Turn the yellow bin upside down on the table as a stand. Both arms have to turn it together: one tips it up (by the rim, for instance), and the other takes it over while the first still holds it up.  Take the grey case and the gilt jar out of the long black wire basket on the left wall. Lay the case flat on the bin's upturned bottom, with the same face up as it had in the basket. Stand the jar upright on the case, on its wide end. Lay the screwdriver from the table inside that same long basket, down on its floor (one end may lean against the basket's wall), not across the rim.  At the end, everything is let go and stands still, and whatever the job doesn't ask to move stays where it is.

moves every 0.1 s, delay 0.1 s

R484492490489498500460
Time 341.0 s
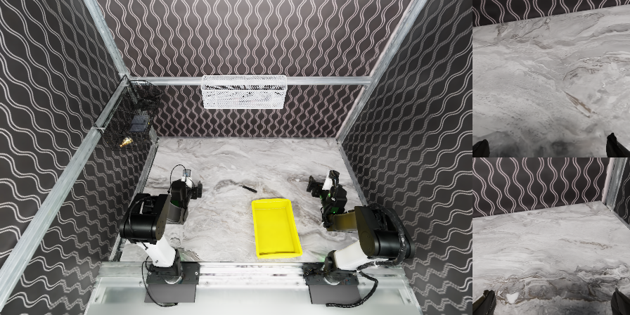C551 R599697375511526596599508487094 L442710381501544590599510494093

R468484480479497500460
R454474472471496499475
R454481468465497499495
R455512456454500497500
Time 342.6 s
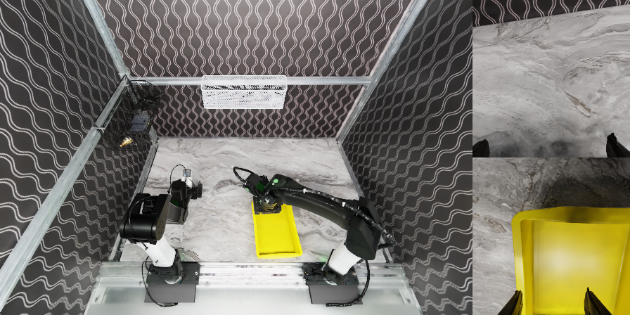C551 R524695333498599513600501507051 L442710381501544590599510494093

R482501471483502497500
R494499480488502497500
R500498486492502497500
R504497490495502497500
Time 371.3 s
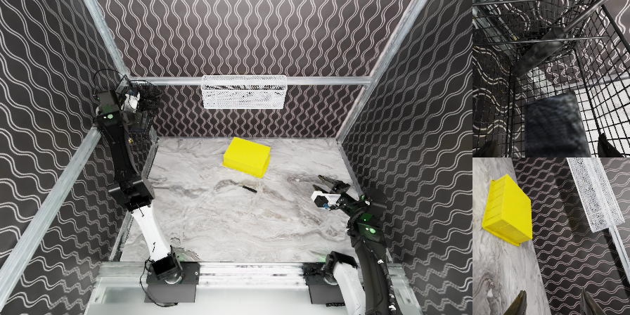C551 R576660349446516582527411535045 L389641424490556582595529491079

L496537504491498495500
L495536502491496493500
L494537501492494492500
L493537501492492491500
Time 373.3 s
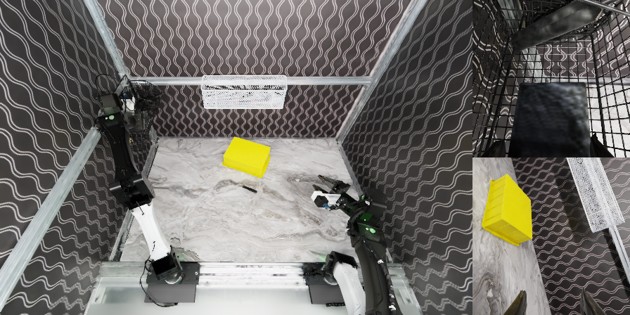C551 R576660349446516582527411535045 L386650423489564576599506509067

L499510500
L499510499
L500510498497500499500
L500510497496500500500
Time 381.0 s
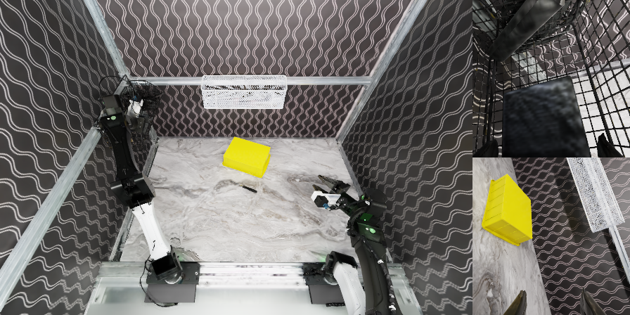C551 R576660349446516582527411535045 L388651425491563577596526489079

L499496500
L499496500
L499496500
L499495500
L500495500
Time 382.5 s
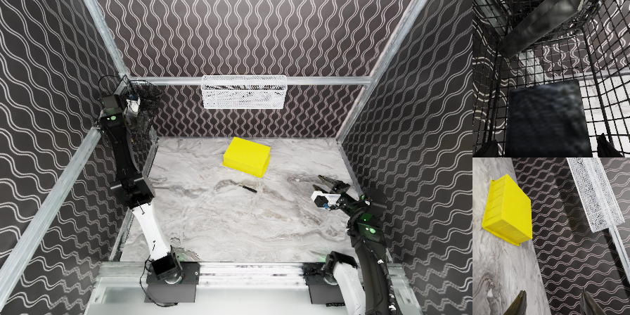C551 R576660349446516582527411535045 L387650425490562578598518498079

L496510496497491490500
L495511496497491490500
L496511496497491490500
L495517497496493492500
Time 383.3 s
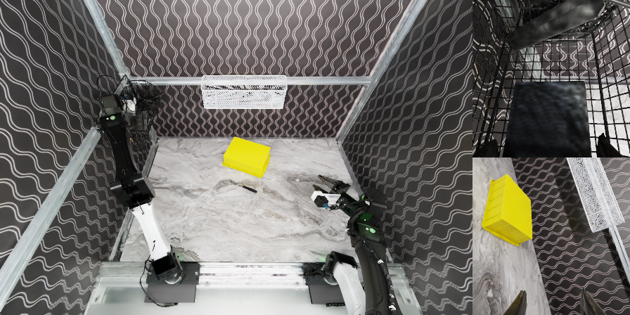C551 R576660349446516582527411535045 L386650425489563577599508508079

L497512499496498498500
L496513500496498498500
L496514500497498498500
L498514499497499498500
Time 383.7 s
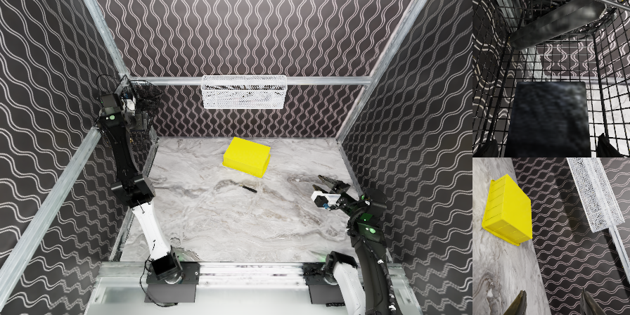C551 R576660349446516582527411535045 L386650424489564576599507509079

L499508499
L503498498
L503498498
L502498498
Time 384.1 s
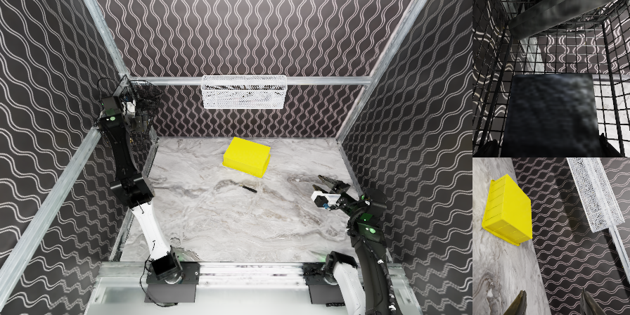C551 R576660349446516582527411535045 L385653425489565575599506510078

L501498498
L501498498
L501498498
L501498498
L501498498
L501498498
L501498498
L501498498
L501498498
L501498498499500500488
L501498498499500500488
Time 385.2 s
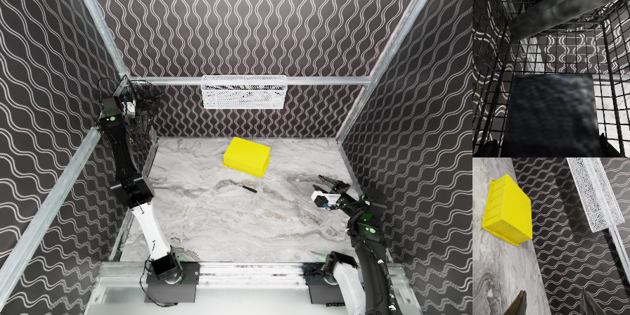C551 R576660349446516582527411535045 L385653424489566574599506510076

L500499501501500501491
L497505507501500501492
L497505508502500501492
L500500500500500500490
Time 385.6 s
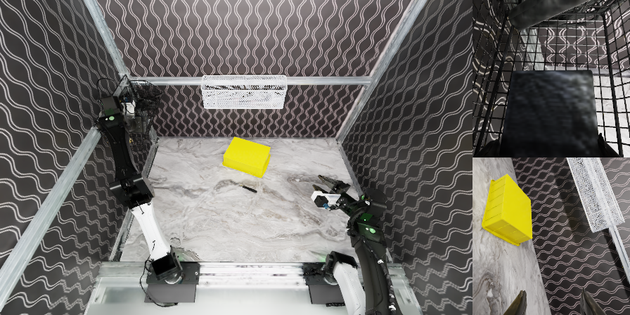C551 R576660349446516582527411535045 L385653422489568573599505511075

L500500500
hold
hold
hold
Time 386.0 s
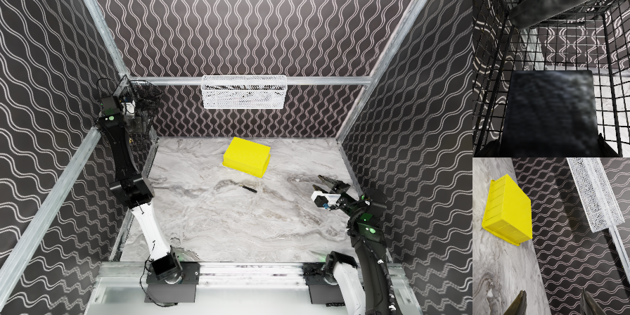C551 R576660349446516582527411535045 L385653422489568573599505511075

hold
hold
L499501502
L500502502
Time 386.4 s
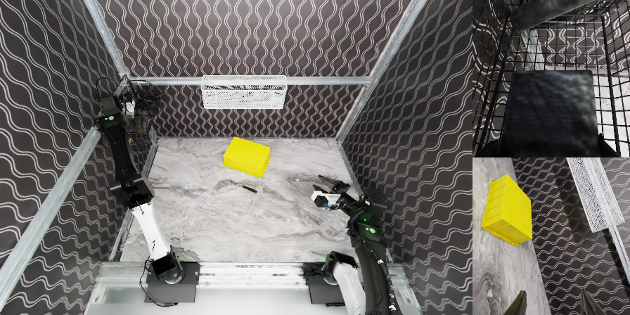C551 R576660349446516582527411535045 L385652422488567573599506511075

L500503501
L500503500
hold
hold
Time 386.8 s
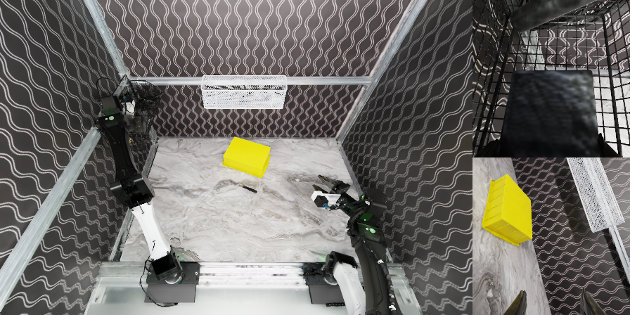C551 R576660349446516582527411535045 L385653422488567573599505511075

hold
hold
hold
hold
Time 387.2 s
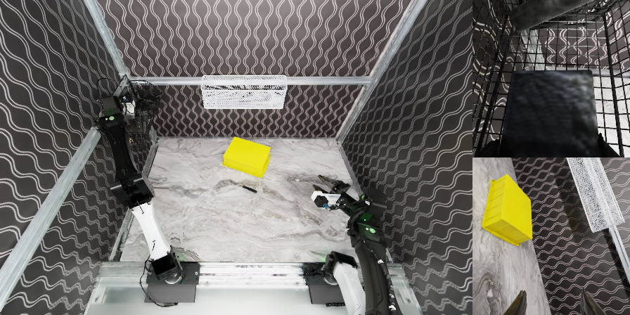C551 R576660349446516582527411535045 L385653422489567573599505511075

L501499498
L501499498
L501499498
L503491498501503504490
L504483497504507508490
L507468496507507510490
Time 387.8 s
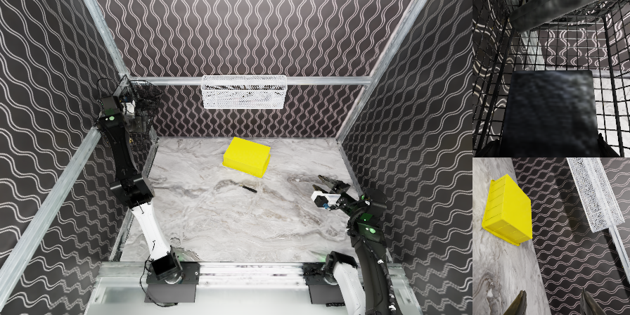C551 R576660349446516582527411535045 L385653423489567574599507509075

L508453496511507512490
L511433497519499507490
L514419495524492502490
L519405489529490500490
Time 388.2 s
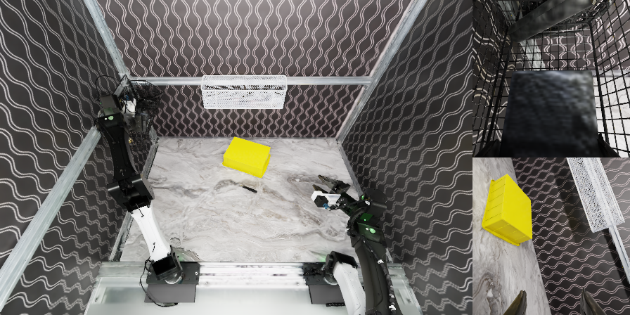C551 R576660349446516582527411535045 L388647420488564576599511507075

L521393486532490500490
L534407478529495500490
L545422473525500500490
L560451470517507500490
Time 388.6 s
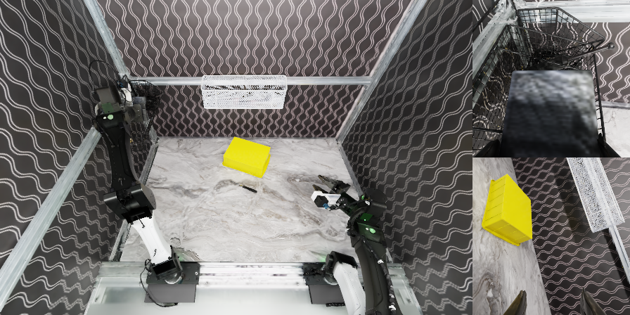C551 R576660349446516582527411535045 L399623413484545588599506515075

L566464472513511500490
L569481477510512500490
L571491482507513500490
L571502490505512500490
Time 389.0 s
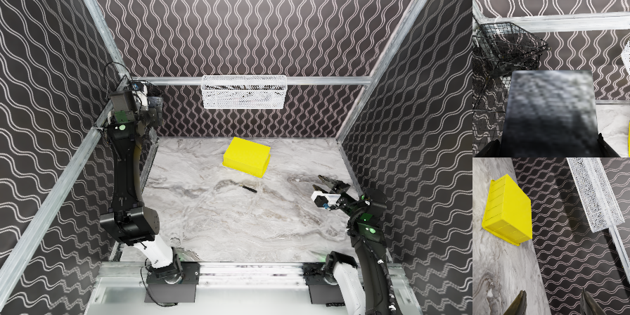C551 R576660349446516582527411535045 L420620404495542591600505503075

L569507496504510501490
L565513502504508501490
L562516506503506501490
L559517510503504501490
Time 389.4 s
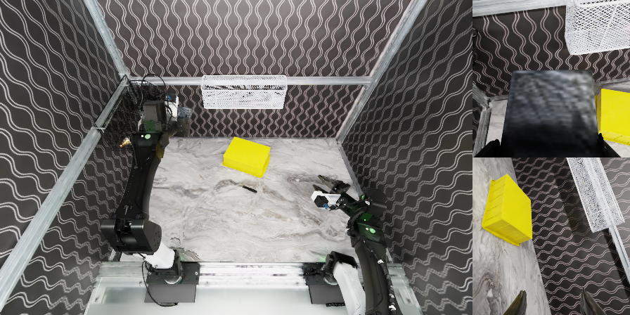C551 R576660349446516582527411535045 L446630401510547588599505486075

L558517513503503501490
L557522518503502501490
L557531523500502501490
L557537524499502501490
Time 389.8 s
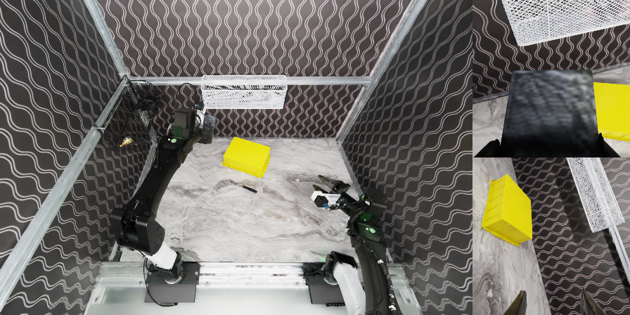C551 R576660349446516582527411535045 L471642402517551584597507476075

L558537524499502500490
L558534523500502500490
L560531523500502499490
L559530526500503499490
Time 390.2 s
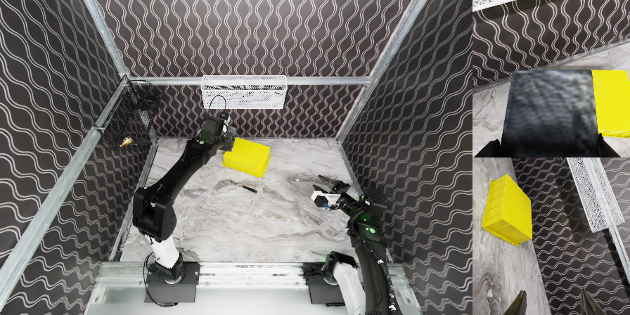C551 R576660349446516582527411535045 L489658405520559578595508469075

L558527528501503498490
L552532531500504498490
L547539532499505498490
L535541532499505498490
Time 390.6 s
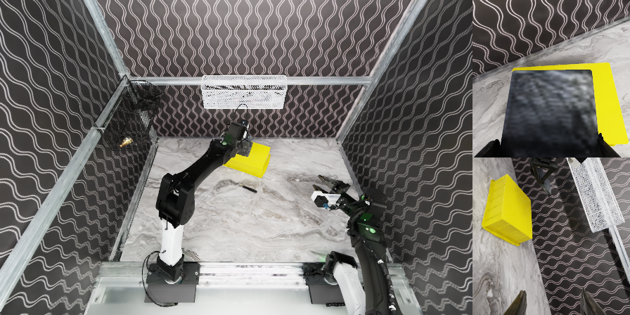C551 R576660349446516582527411535045 L507674410524565572592509462075

L527540530499505498490
L519527525500505497490
L517514522502505497490
L512499518504503496490
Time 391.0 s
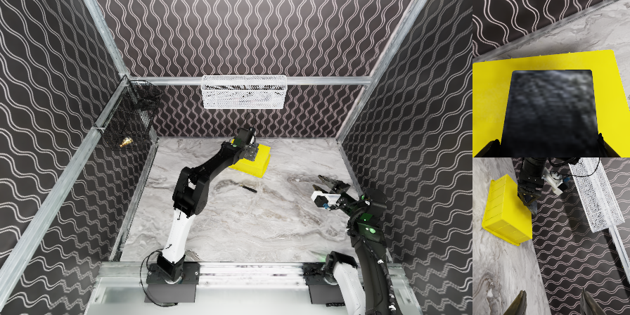C551 R576660349446516582527411535045 L515692416526571566590507457075

L508491516506502497490
L505489513506501497490
L504489513505501497490
L503490512505501497490
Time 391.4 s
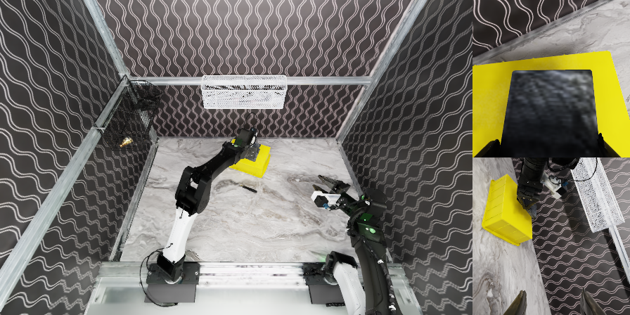C551 R576660349446516582527411535045 L516693417527571565589506456075

L503491512505500498490
L502493510504500498490
L501496507
L500499504
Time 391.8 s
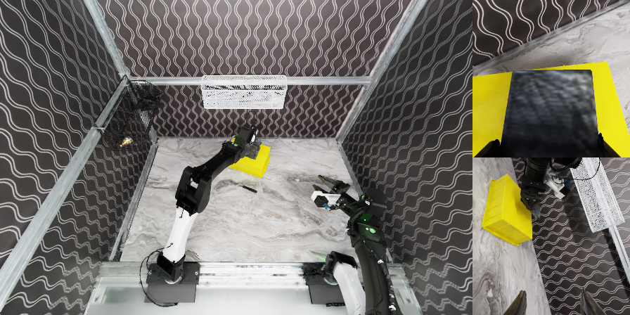C551 R576660349446516582527411535045 L517690419529567568589506455075

hold
hold
hold
hold
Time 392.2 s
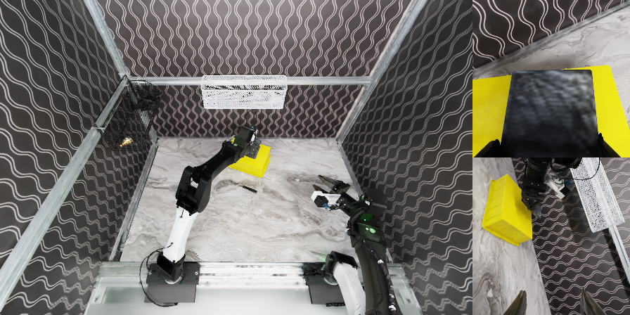C551 R576660349446516582527411535045 L517690420529567568589506455075

hold
L501516501
L501531502
L500539501
L499543498
L498534498
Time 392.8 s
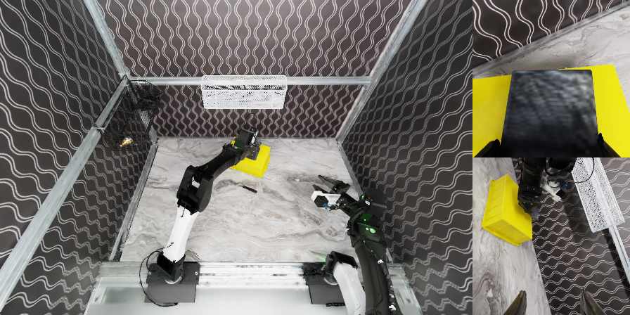C551 R576660349446516582527411535045 L518698421530567568589506455075

L499523499
L499513499
L498509498
L498510497
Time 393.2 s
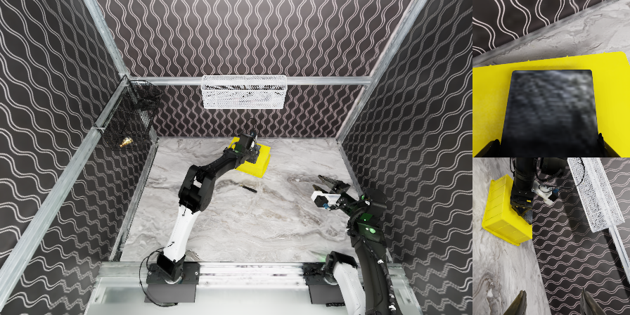C551 R576660349446516582527411535045 L518702421530566569589506455075

L497511496
L497511495
L497512495
L497510495
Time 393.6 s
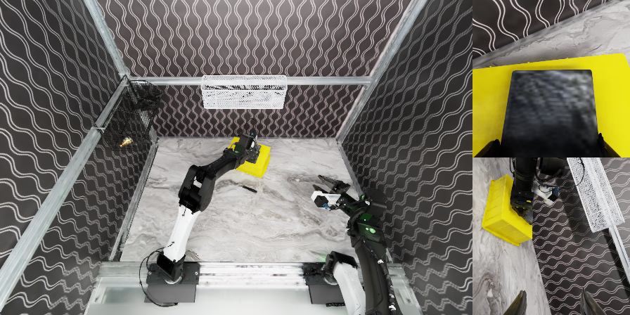C551 R576660349446516582527411535045 L518703421530566569589506455075

L498505497
L499503498
L499503498
L499502498
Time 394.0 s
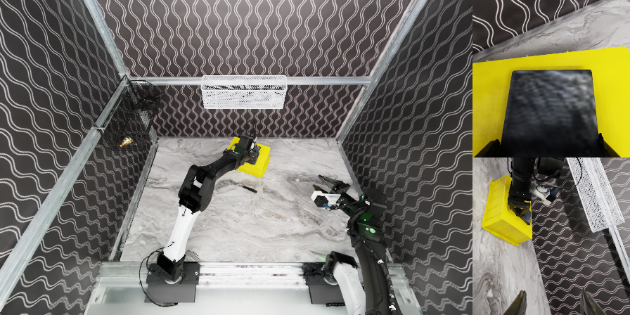C551 R576660349446516582527411535045 L518703421530566569589506455075

L498503498
L498502498
L498502498
L498502498
L498502498
L498502498
L499502498
R498500503489502511460 L499502498499500501519
R496500506478504522460 L499502498499500501519
R495500508468506531476 L497487494499500501514
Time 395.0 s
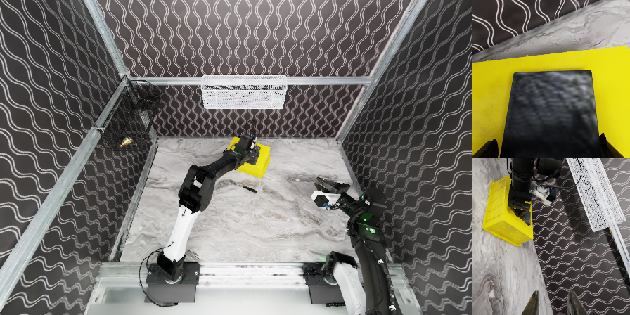C551 R576660349445517582531413538013 L517704421530566569589506456085

R495501509463507536500 L498472489
R496503509460509538500 L498460478497494500500
R495505508458509539500 L500447471498488499500
R494504507458509539500 L503444467499478496460
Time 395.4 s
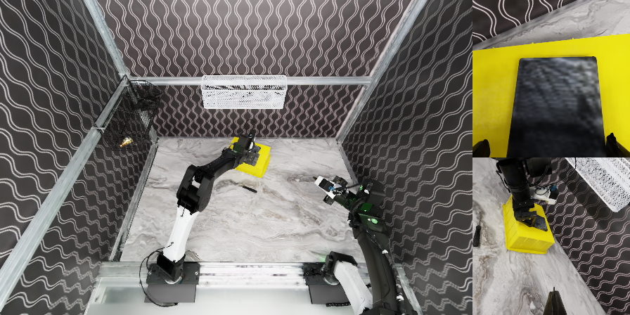C551 R574659352443525578558444560000 L514702417526571565590506457092

R494503506458509539500 L508448464500471495460
R493503506458509540500 L507460463499465494472
R491502505458508540500 L502468465499461494493
R489501504459507541500 L497476467500459494500
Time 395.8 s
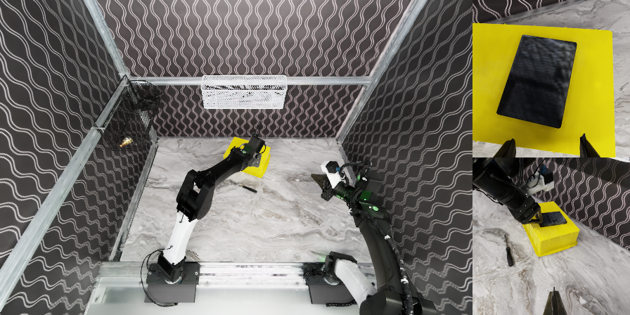C551 R573661355439533572576496565000 L518694404511575565597505478049

R488497503460506541500 L494484468500458494500
R488496503460506541500 L494500466499458495500
R488495504460506541500 L494517464497458497500
R488495504460506541500 L494532461495458498500
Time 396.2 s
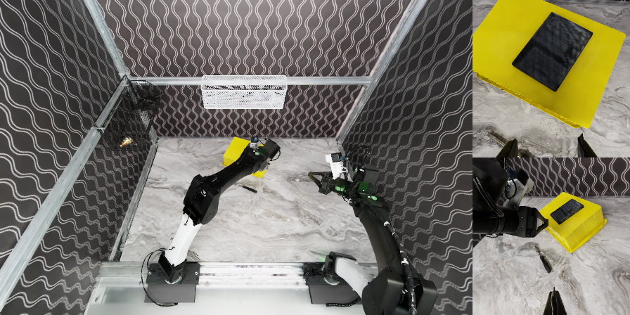C551 R571662358431534564570554546000 L520691392489578562598499518047

R488494504461506541500 L494538459495458499500
R489493504465505537500 L493533463497461499500
R490490505470504533500 L493526466499465499500
R491489505478503526500 L492516474500472500500
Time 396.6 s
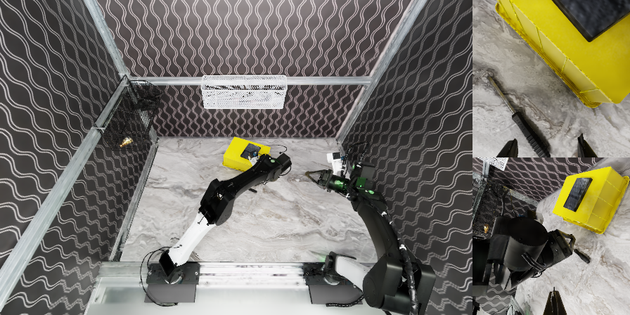C551 R569663360425531558546588512000 L521705380470583548586502551047

R492489505483502521500 L493510480501477500500
R494490503491500513500 L494503488502485500500
R495493502496499508500 L495500492502491501500
R496495501499498504500 L497498495502495501500
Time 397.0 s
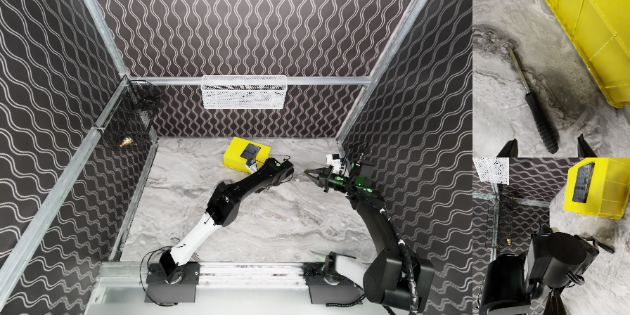C551 R568661361422527557532595498000 L520708377463583542577501564047

R497496501501498502500 L499498496502497501500
R497497500501498502500 L500498497
R497497500502498501500 L500498497
R497498500 L500498498
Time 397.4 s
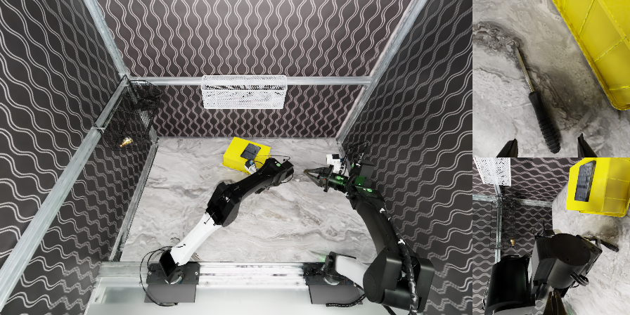C551 R568660361422525557529596497000 L519708376462583542575500567047

R498499500 L500498500
L499498502
L500498503
L500499502
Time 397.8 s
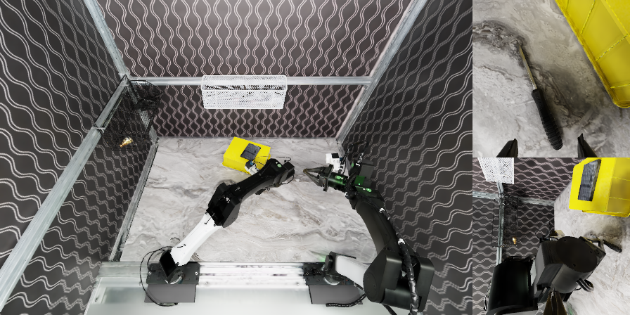C551 R567660361421525556529596499000 L519707375462582542574501567047

hold
hold
hold
L500519500
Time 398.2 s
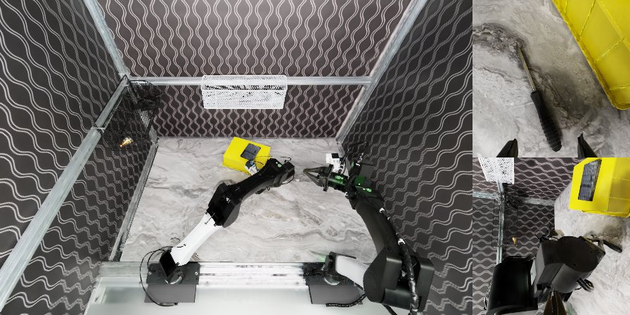C551 R567660361421524556529596499000 L519707375461582543574500567047

L500538500
L501544500
L506533503502501496500
L510519506503501494500
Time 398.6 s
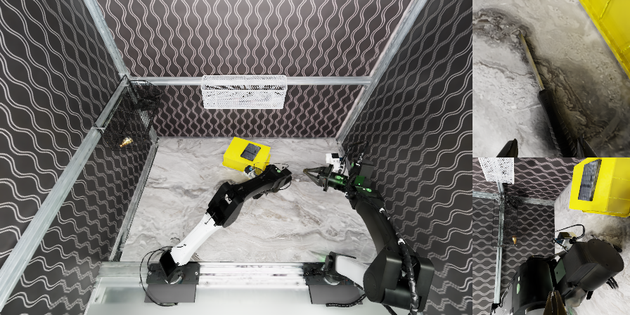C551 R567660361421524556529596499000 L517718374457581540574506567047

L508515505502500495500
L507510504502500496500
L505510502501500497500
L503510501
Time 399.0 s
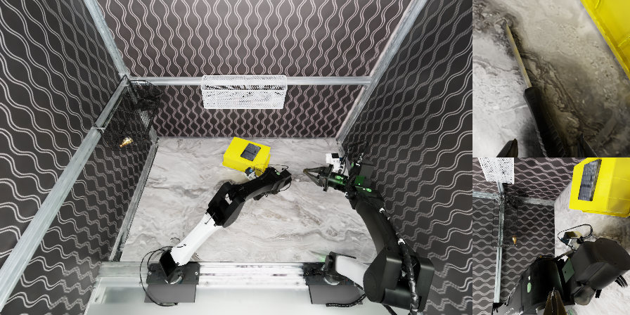C551 R567660361421524556529596499000 L519721375460581543574501567047

L501509500
L501507499
L501506499
L501506499
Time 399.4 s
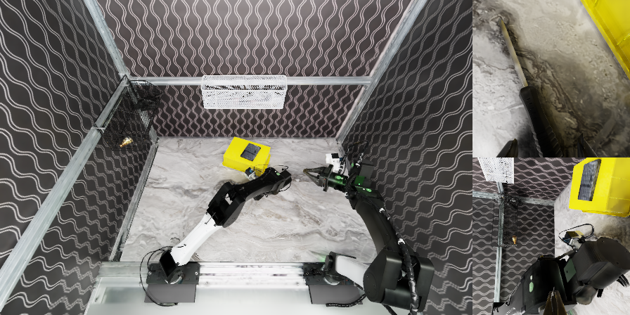C551 R567660361421525556529596499000 L519722375461581543574501567047

L501506499
L500505499
L501503499
hold
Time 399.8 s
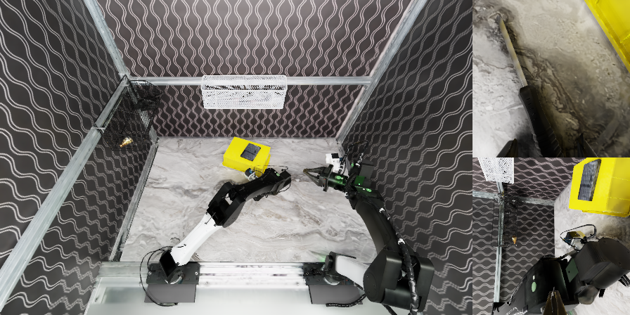C551 R567660361421525556529596499000 L519723375461581543574501567047

hold
hold
hold
L500501499
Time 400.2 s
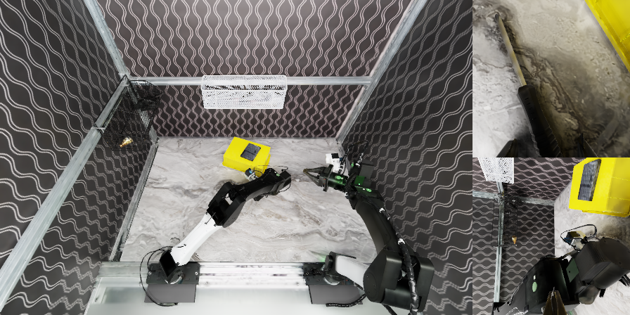C551 R567660361421525556529596499000 L519723375461582543574500567047

L500502499
L500502500500500500460
L500501500500500500460
L499501499499500501473
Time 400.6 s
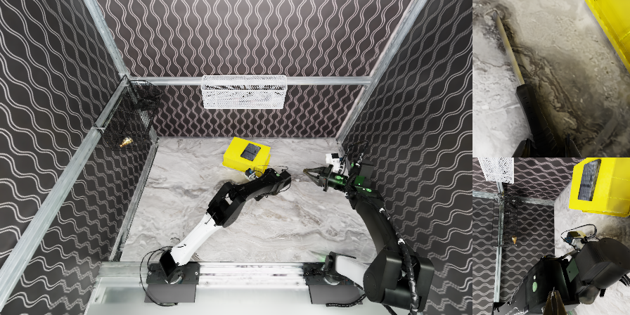C551 R567660361421525556529596499000 L519723375462582543574500567016

L499501499499500500485
L499501499499500500485
L499501499499500500485
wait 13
R500500500500500500504 L494478498500505500504
L488456497500509500500
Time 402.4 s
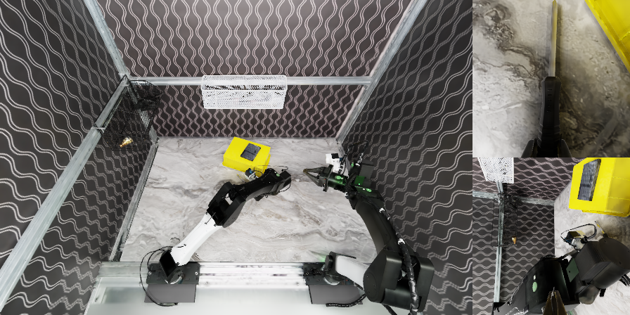C551 R567660361421525556529596499000 L519723375462582543575500566016

R475501508498496501500 L482436497500514500500
R450501515497493501500 L483417505504516497500
R432500523496491502500 L478411510508520495500
R431495530497494502500 L471415512509523495500
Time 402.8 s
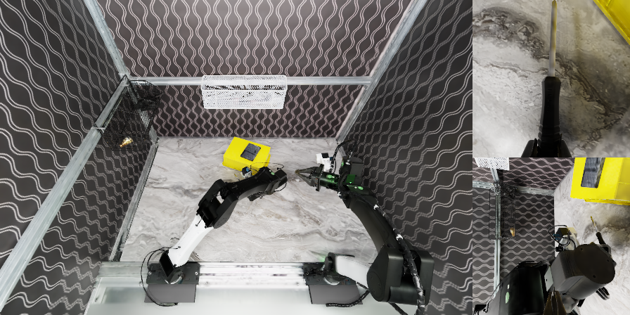C551 R556663361416527547529596497000 L512713369465584541583508556016

R435487537500497503500 L464430509508526496500
R434482539502497503500 L463440510508529496500
R433482539502497504500 L463450510509530496500
R431484538501496504500 L464453511509531496500
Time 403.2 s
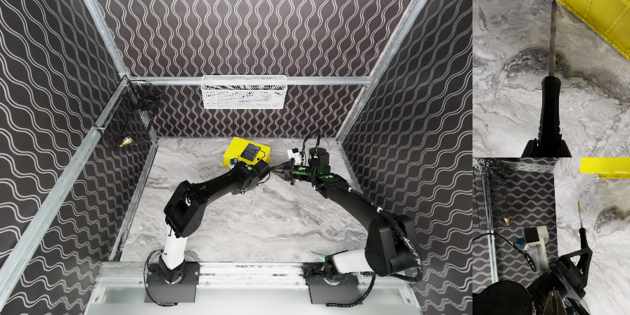C551 R529665370411530534530595494000 L494696366479587545595507531016

R430486536501496505500 L466455512510531495500
R429487534500495505500 L468457512511532495500
R430488532499495505500 L470459511511530495500
R430489531499494505500 L473461511511529496500
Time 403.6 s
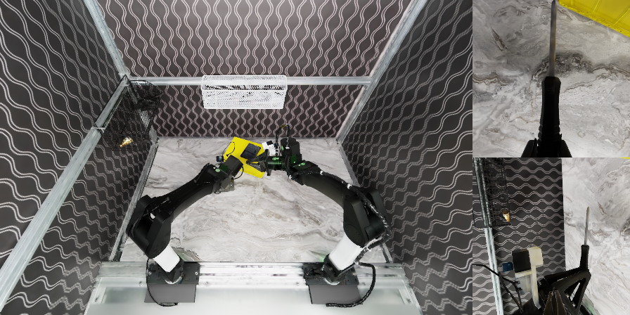C551 R505665379408529525528596494000 L478690364495588547600503505016

R433492528499495504500 L479463512511526496500
R436498526497496503500 L482466511511524497500
R440507521496497502500 L487468510511520497500
R444512518496498501500 L490469511512517497500
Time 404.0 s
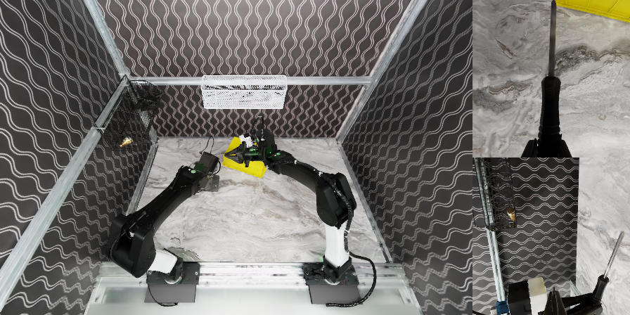C551 R482663386405525517525597497000 L469686363508588546599500484016

R452516515496500500500 L493470511512514497500
R459516513497502500500 L494471512511511498500
R471512511498503500500 L495472512511508498500
R478509510499503500500 L496473512511506499500
